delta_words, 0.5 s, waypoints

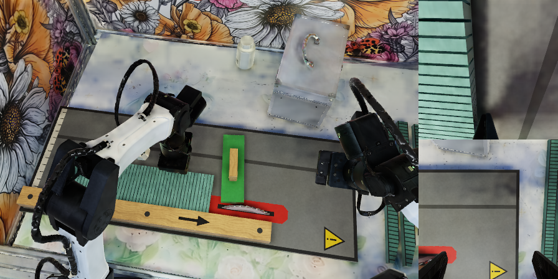R 271 699 273, 6 91 41, 99 0 -15, 92. L -90 834 340, 2 100 -8, 14 8 99, 0. Camera 896, -2 89 45, 100 2 0

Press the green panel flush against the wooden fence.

R right 0 open 1 L right 1 up 1 away 6 tipaway 2
